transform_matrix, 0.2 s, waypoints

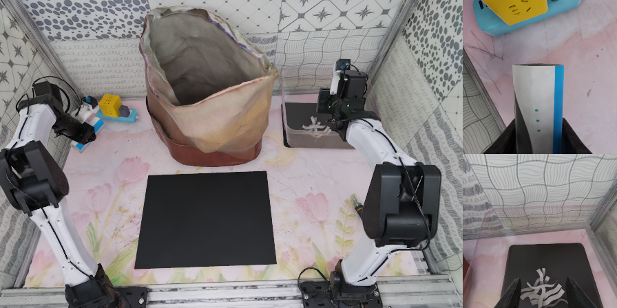R 526 -338 217, 87 -9 -49, -10 -99 0, 43. L 505 456 87, 35 -2 -94, -45 -88 -15, 40. Camera -88 -40 850, 54 1 -84, -3 -100 -3
right matrix: 0.491 -0.102 0.865 0.526 -0.050 -0.995 -0.089 -0.338 0.870 0.000 -0.493 0.217; gripper: 0.043
left matrix: 0.817 -0.455 0.354 0.505 -0.479 -0.877 -0.021 0.456 0.320 -0.153 -0.935 0.087; gripper: 0.040

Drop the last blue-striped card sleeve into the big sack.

right matrix: 0.490 -0.102 0.866 0.526 -0.050 -0.995 -0.089 -0.338 0.870 0.001 -0.492 0.217; gripper: 0.044
left matrix: 0.809 -0.448 0.380 0.503 -0.480 -0.877 -0.014 0.455 0.339 -0.171 -0.925 0.107
